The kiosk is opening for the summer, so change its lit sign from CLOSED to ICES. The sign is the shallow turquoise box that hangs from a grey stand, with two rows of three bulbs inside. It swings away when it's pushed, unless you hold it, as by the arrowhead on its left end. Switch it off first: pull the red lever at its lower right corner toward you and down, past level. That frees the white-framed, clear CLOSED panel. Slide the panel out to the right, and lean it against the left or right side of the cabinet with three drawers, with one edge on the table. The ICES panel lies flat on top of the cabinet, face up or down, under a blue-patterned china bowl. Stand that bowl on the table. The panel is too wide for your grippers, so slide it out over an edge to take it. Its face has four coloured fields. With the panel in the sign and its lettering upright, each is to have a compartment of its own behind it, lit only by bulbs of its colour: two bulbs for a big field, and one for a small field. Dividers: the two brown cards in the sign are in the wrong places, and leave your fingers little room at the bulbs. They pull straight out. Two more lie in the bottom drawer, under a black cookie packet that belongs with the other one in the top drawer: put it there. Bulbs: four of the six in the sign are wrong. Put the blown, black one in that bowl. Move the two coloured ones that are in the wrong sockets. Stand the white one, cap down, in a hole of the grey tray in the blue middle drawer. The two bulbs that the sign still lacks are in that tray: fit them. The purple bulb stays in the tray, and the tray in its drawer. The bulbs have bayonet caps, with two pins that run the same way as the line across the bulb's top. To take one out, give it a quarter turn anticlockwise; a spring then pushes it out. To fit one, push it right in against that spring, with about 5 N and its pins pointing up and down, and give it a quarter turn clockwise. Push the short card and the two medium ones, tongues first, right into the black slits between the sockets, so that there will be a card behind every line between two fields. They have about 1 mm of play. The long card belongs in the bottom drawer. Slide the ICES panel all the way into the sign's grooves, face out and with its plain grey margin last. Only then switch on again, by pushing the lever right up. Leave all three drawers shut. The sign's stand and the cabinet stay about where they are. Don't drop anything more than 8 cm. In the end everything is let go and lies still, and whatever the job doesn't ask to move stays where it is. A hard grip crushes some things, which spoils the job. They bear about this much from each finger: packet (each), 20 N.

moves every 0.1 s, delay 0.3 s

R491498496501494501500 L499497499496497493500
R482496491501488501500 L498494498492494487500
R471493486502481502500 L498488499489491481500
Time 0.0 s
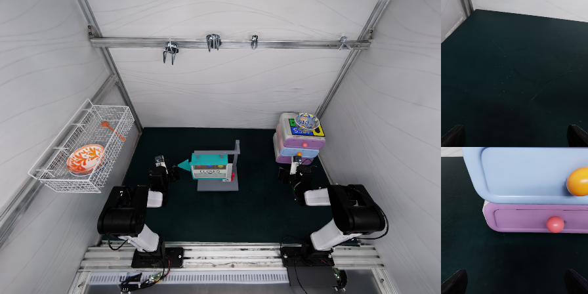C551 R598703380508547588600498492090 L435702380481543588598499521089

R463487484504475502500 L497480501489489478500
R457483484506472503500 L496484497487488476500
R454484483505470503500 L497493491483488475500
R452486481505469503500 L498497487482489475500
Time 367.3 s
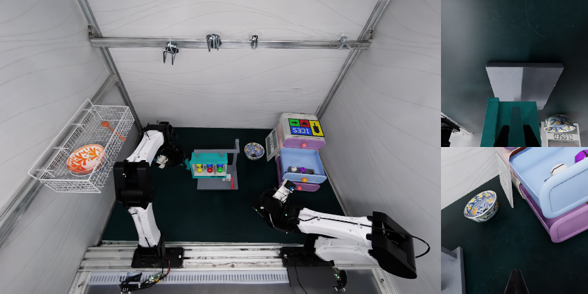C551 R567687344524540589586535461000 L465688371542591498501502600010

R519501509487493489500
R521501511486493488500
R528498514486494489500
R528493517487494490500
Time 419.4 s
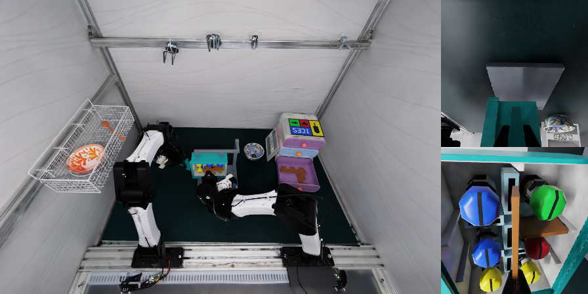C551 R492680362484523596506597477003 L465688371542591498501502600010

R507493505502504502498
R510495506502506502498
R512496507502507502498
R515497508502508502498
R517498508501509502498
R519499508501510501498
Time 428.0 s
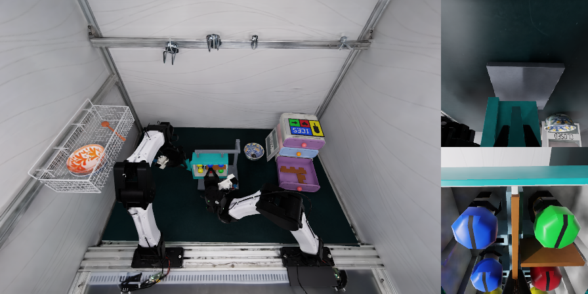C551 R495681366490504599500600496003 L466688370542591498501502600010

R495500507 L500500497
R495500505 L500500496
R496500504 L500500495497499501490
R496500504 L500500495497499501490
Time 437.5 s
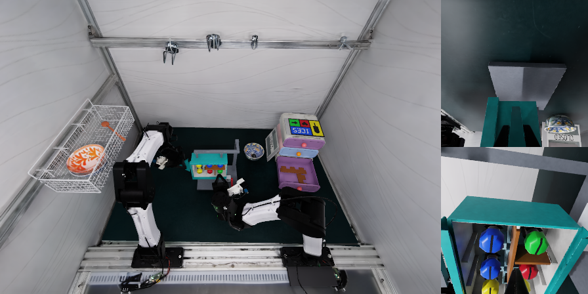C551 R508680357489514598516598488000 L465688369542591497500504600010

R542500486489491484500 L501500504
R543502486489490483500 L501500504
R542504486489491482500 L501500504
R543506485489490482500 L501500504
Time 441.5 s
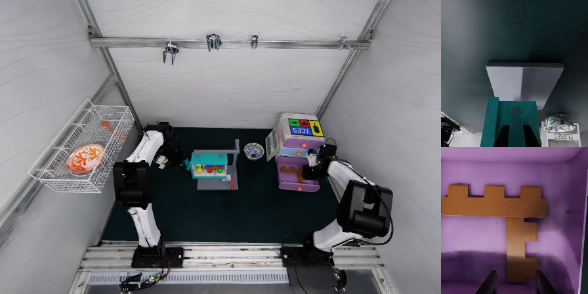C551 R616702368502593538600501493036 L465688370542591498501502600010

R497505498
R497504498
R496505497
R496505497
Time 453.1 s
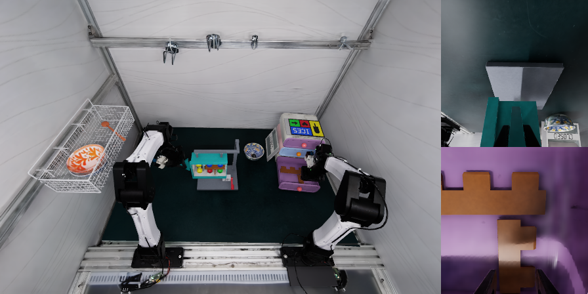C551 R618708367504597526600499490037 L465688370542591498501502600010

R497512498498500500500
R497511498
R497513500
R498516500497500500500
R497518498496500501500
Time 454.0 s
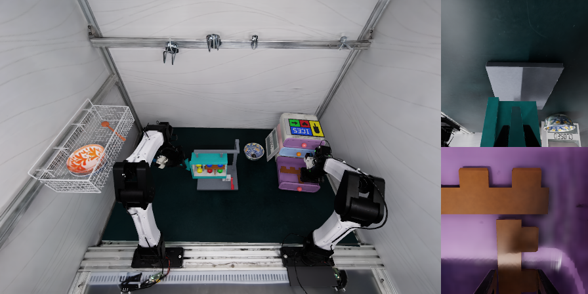C551 R618711367504597526600499490037 L465688370542591498501502600010

R497519498496500501500
R497519497496500501500
R497519497496500501500
R497519498497500501500
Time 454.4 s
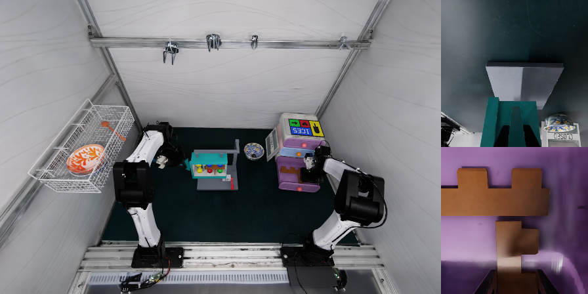C551 R618712367504597526600499490037 L465688370542591498501502600010

R497518499497500500500
R497516498496500501500
R497513498496500501500
R497512499497500501500
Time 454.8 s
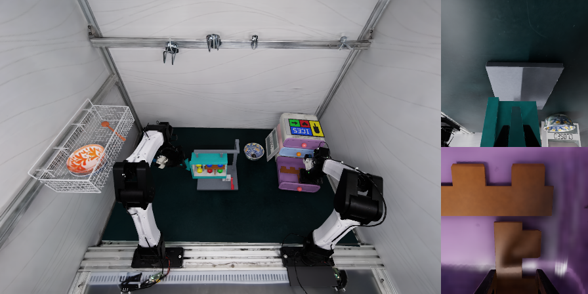C551 R618714367504597526600499490037 L465688370542591498501502600010

R497511499497500501500
R497511498497500501500
R497510498497500500500
R497506498
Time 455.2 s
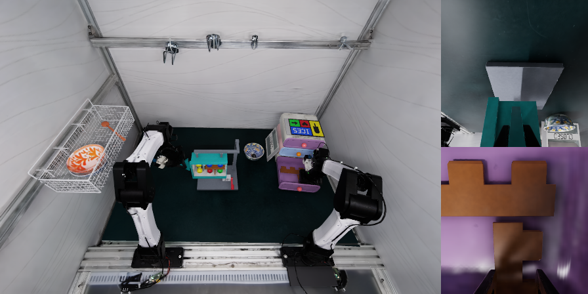C551 R618715367504597525600499490037 L465688370542591498501502600010

R498505497
R500502497
R501501497
R500501497
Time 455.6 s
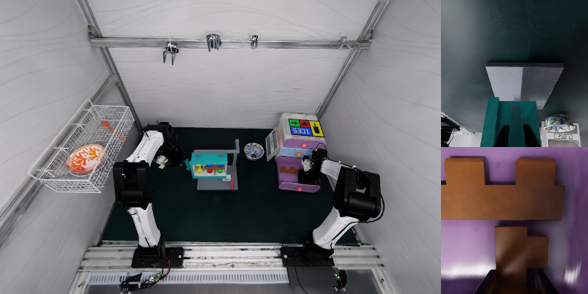C551 R617717367503597524600499491037 L465688370542591498501502600010

R500501497
R500501497
R500501497
R500501497
R500501497
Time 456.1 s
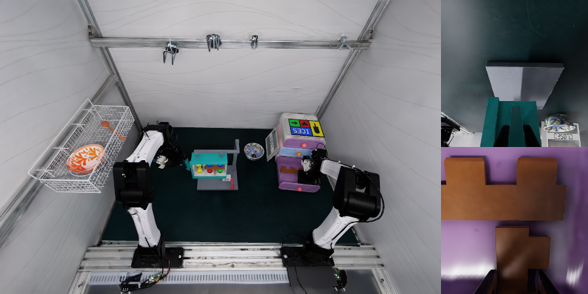C551 R617717367503597524600499491037 L465688370542591498501502600010

R500501497
R500501497
R500501497
R500502497
R500502497
R500502497499500500495
R500502498499500500495
R500502498499500500490
R502502498499501500490
R502501498499501500490
R502501499499500500490
R501501499499500500490
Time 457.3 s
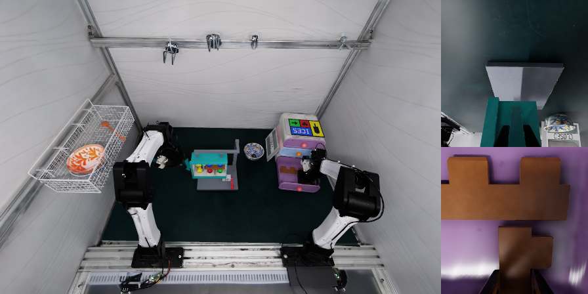C551 R617717367503597524600499490026 L465688370542591498501502600010

R501501500500500500495
R501501500500500500495
R501501500500500500495
R500501500500500500505
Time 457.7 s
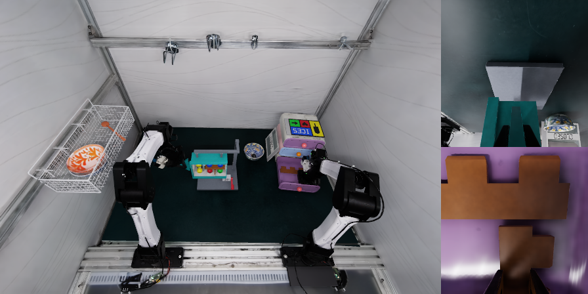C551 R617718367503597524600499490025 L465688370542591498501502600010

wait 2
R503496504501500500500
R505491509502500499500
R509484513503499499500
R514477516505500499500
R513471514506500499500
R511464515507500498500
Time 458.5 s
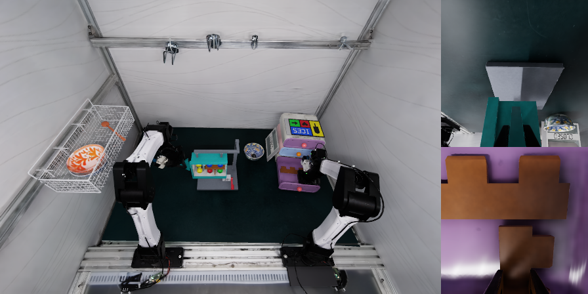C551 R617717367503597523600499491025 L465688370542591498501502600010

R506459516508499498500
R504454517509499498500
R503451517510500499500
R503448517510500499500
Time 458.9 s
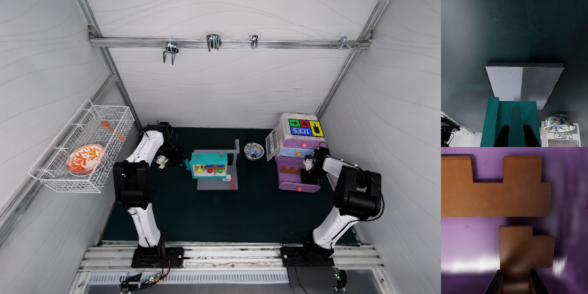C551 R620715366503598520600499490025 L465688370542591498501502600010

R502448516511500499500
R502450515511500499500
R501454514510500499500
R501456514509500499500
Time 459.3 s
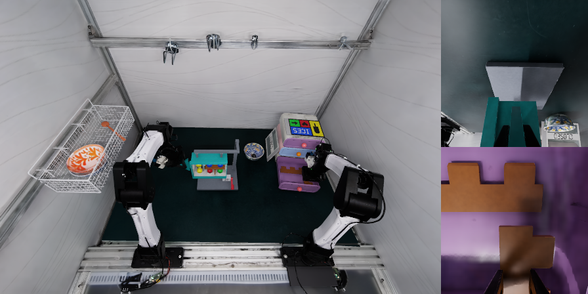C551 R620709366503598518600499491025 L465688370542591498501502600010

R501460512509500500500
R500463510508500500500
R499468504508500500500
R498470499508500500500
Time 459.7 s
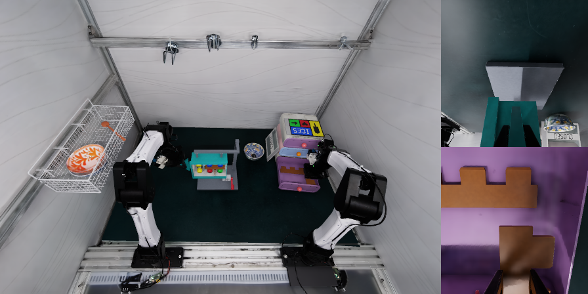C551 R620703366503599517600499491025 L465688370542591498501502600010

R494470492508500500500
R491471484507499500500
R486473485507494500500
R484474494509489500500
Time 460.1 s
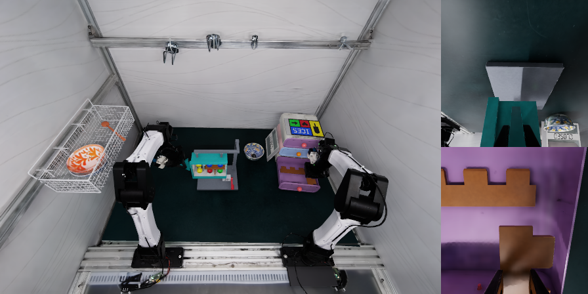C551 R620702365503599517600499491025 L465688370542591498501502600010

R481476501509482499500
R477477504509477499500
R473477506509473500500
R472477506509472501500
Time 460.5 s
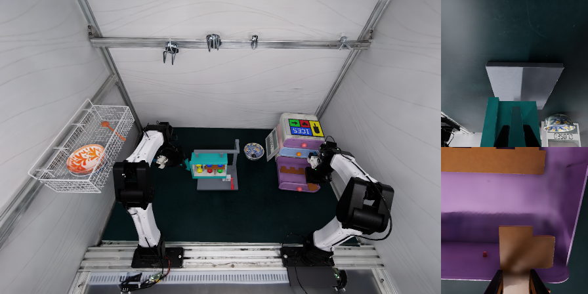C551 R616699356502599514600499497025 L465688370542591498501502600010

R472477506509471502500
R471478506508471502500
R471478508508472502500
R471478510509474503500
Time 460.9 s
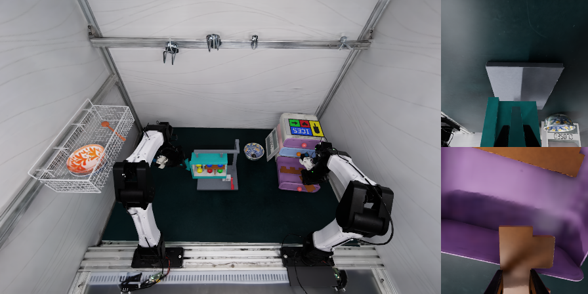C551 R610698354499599512598498519025 L465688370542591498501502600010

R472478513510475503500
R472477517511476504500
R468478524511474504500
R464478531511473505500
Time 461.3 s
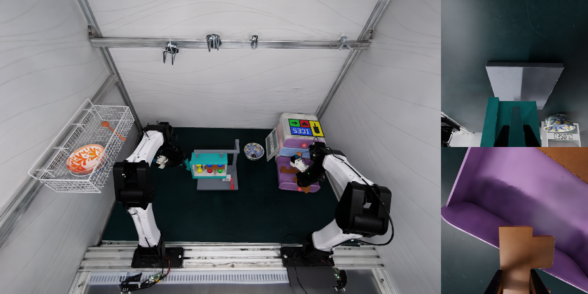C551 R604698352496600508590500544025 L465688370542591498501502600010

R461481541511473505500
R459486545510475506500
R465486540510480506500
R465486540510481507500
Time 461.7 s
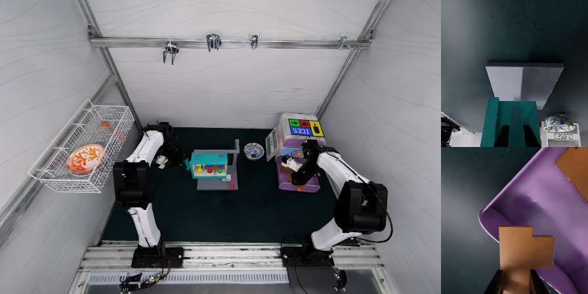C551 R596697355493599508576500565025 L465688370542591498501502600010

R464484543511481507500
R464484543511482507500
R461485543510480507500
R460485542509480507500
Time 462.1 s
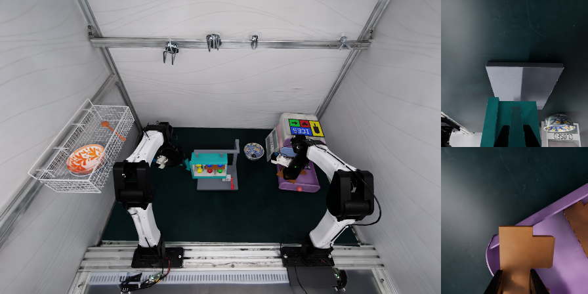C551 R588699364490599506561501579025 L465688370542591498501502600010

R463484541509481508500
R461485540509480508500
R460486539508480508500
R462485536508481508500
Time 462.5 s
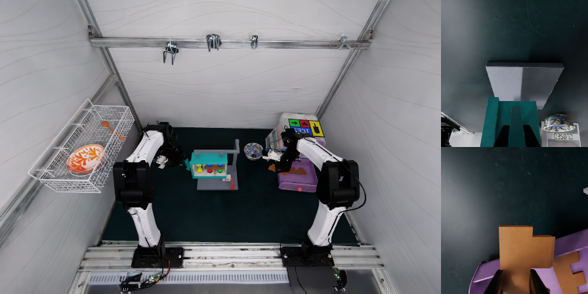C551 R580700375487599507545500589025 L465688370542591498501502600010

R461486534507481508500
R464485530507482508500
R465484529506483507500
R468485524506485507500
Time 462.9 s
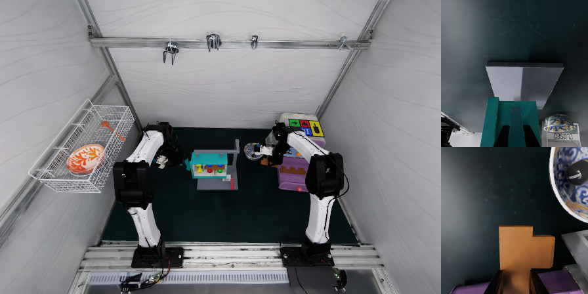C551 R572701385484599507528498596025 L465688370542591498501502600010

R471484519505488507500
R475484514504490507500
R477483514504491507500
R478483513504492507500
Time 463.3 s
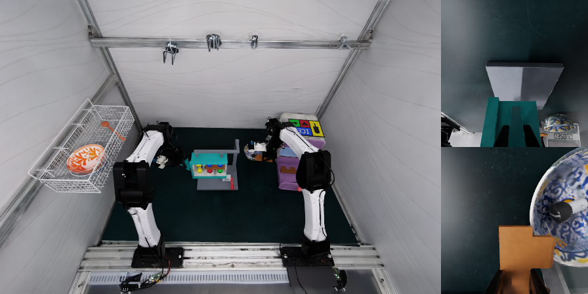C551 R566702393482598506514497599025 L465688370542591498501502600010

R478484511504493507500
R478485510504494507500
R478485510504494507500
R479484510505494508500
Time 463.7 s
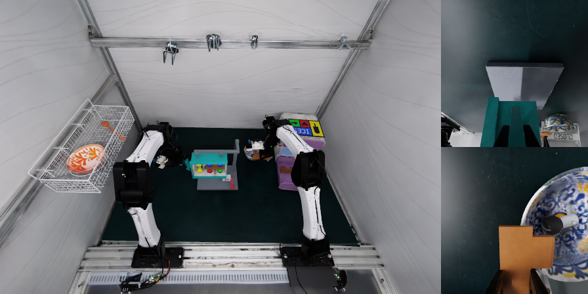C551 R563702397482598504506497600025 L465688370542591498501502600010

R481484508505496508500
R483483506504497507500
R484483506505498507500
R484483507505498507500
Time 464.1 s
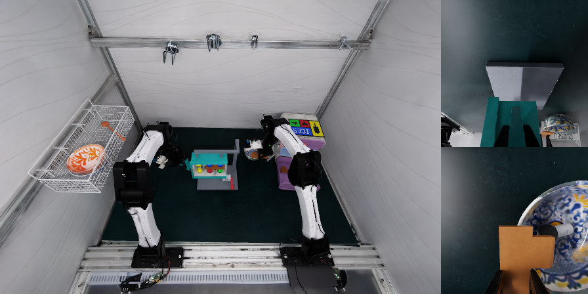C551 R561703398481598503502497600025 L465688370542591498501502600010

R484484506505498507500
R484484506505498507500
R486484506505498506500
R489486506504499505500
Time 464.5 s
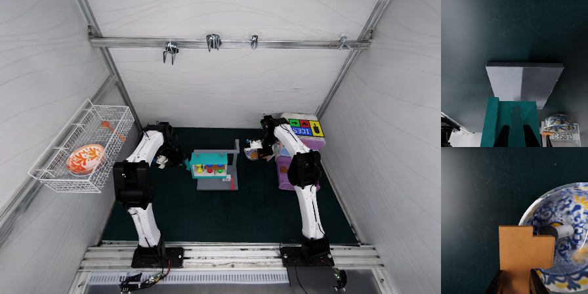C551 R561703398480598503501497600025 L465688370542591498501502600010

R494489505503500503500
R499493503
R501498500
R502500499
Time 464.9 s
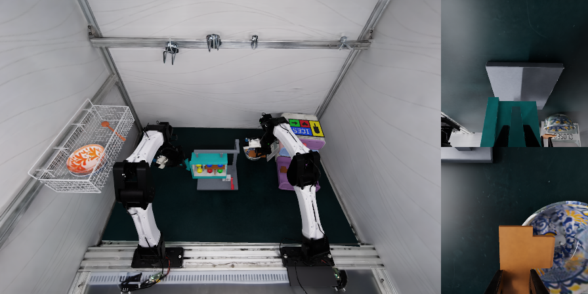C551 R557700399476597505500495600025 L465688370542591498501502600010

R502500499
R502500499
R502500499
R502500499
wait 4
R501506498499500499500
R500510497498499499500
R499511497
R498509499
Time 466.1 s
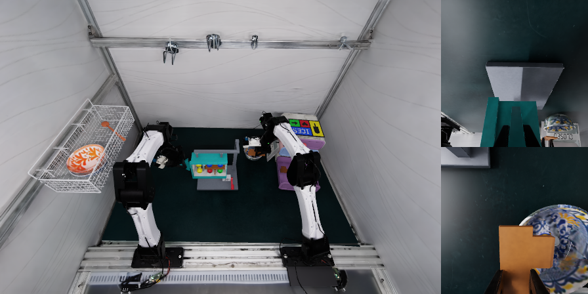C551 R557699400475597506500494600025 L465688370542591498501502600010

R498510500500499499500
R497507501500498499500
R496503503
R496506503
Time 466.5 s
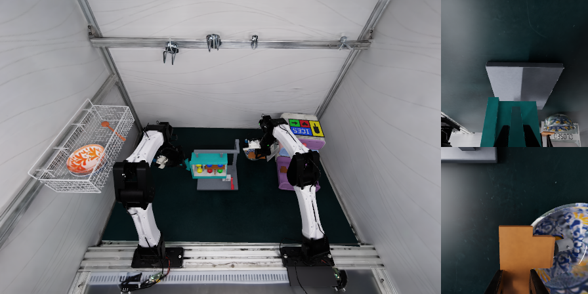C551 R557703397475597502500498600025 L465688370542591498501502600010

R496509503
R496509503
R497508502
R497505502
R497505502
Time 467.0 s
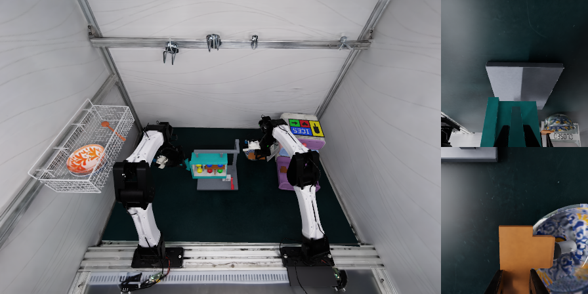C551 R557704397476597502500498600025 L465688370542591498501502600010

R497505501
R497505501
R498505501
R499505501
R501505500
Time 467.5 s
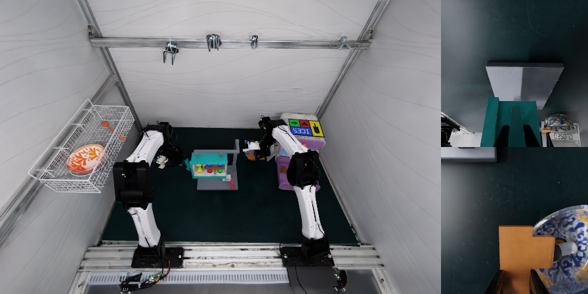C551 R557705398475597502499498600025 L465688370542591498501502600010

R501505500
R501505500
R501505499
R501504499
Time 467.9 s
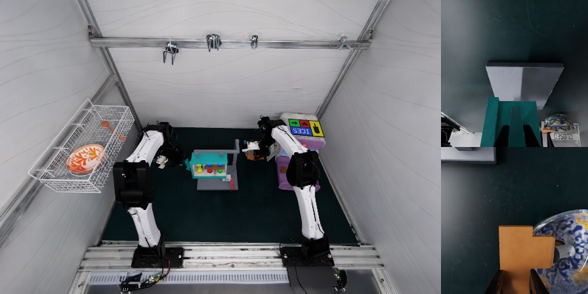C551 R556705398476597503498497600025 L465688370542591498501502600010

R501503499
hold
hold
hold
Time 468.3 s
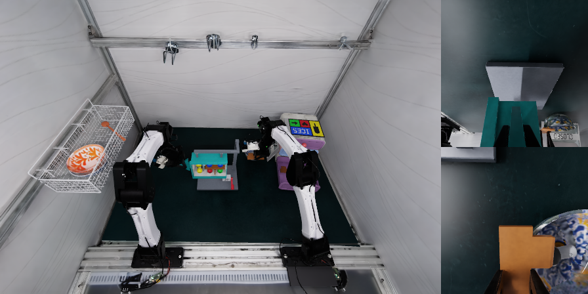C551 R556705398476597502498497600025 L465688370542591498501502600010

hold
R500501501500500501490
hold
R500501501500500501517
R500501501500501500517
R500500500500501500512
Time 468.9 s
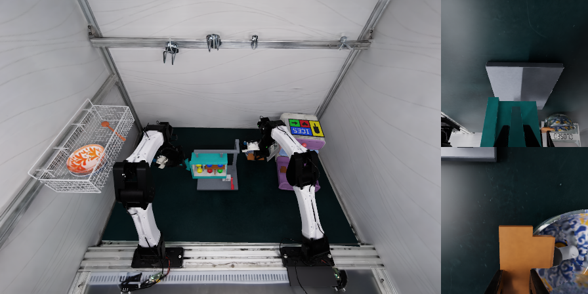C551 R556706398476597502498497600025 L465688370542591498501502600010

hold
hold
hold
R500493501
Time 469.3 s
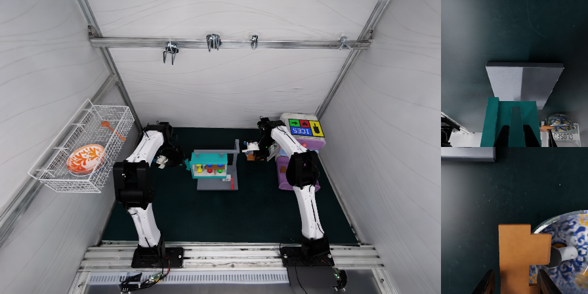C551 R556706398476597502498497600041 L465688370542591498501502600010

R500487501
R500481501
R501478499501500501500
R508475491501496500500
R514472483501493500500
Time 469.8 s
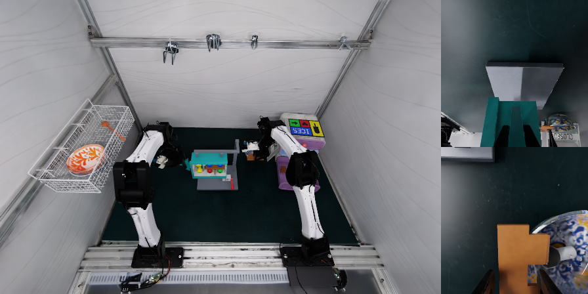C551 R556705399476597503498496600041 L465688370542591498501502600010

R523460474504487501500
R531444469508484501500
R533432470512481503500
R530431472514480503500
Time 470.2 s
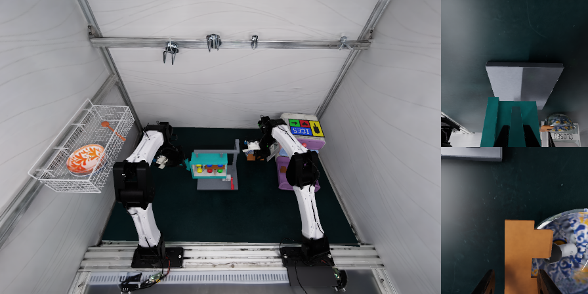C551 R558704394477597498493500600041 L465688370542591498501502600010

R524446473514482502500
R518462474514485501500
R510478482516491501500
R503484494521496501500
